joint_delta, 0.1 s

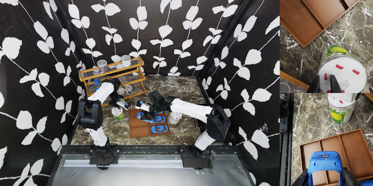R joints 51 95 68 -31 -28 -23, 205 54 146, -4 66 -75, 98 -11 -15, 50. L joints -10 99 78 -73 10 113, 287 224 117, -10 -16 -98, -84 54 -1, 17. Camera -158 75 873, 61 0 -79, 1 -100 1

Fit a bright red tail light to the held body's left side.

R500500500500500500459 L502519511487490496499
